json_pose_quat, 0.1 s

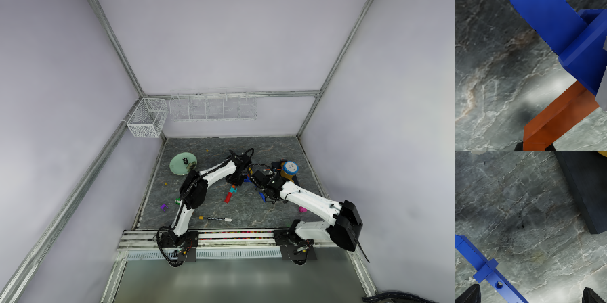R 231 -186 126, 47 -22 -86, -41 -91 2, 70. L 285 -3 65, 2 -1 -100, -45 -89 0, 12. Camera -108 38 889, 62 0 -78, -2 -100 -1
{"right": {"position": [0.231, -0.186, 0.126], "rotation": [0.064, 0.942, -0.199, 0.261], "gripper": 0.070}, "left": {"position": [0.285, -0.003, 0.065], "rotation": [0.004, 0.973, -0.233, 0.010], "gripper": 0.012}}

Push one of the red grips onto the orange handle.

{"right": {"position": [0.228, -0.223, 0.134], "rotation": [0.062, 0.944, -0.242, 0.217], "gripper": 0.071}, "left": {"position": [0.294, -0.005, 0.054], "rotation": [-0.006, 0.949, -0.315, -0.007], "gripper": 0.000}}
